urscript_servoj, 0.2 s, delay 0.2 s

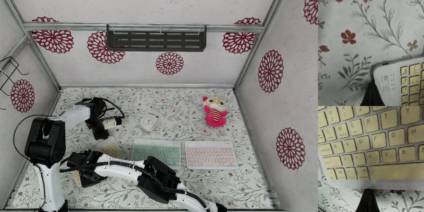R joints 71 142 121 -55 -3 48, 164 219 15, 6 29 -96, 42 -88 -24, 0. L joints -11 121 87 -55 9 52, 383 204 14, -1 -16 -99, -89 -44 8, 0. Camera -112 -71 881, 63 -1 -77, 0 -100 1
servoj([1.2478, 2.4768, 2.1196, -0.9568, -0.0545, 0.8353]) # right
rq_move(255) # right
servoj([-0.1888, 2.1203, 1.5115, -0.9524, 0.1491, 0.9115]) # left
rq_move(255) # left

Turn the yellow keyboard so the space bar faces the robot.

servoj([1.2202, 2.5221, 2.0800, -0.6807, -0.0682, 0.8347]) # right
servoj([-0.2599, 2.1814, 1.5416, -0.9657, 0.2431, 0.9362]) # left
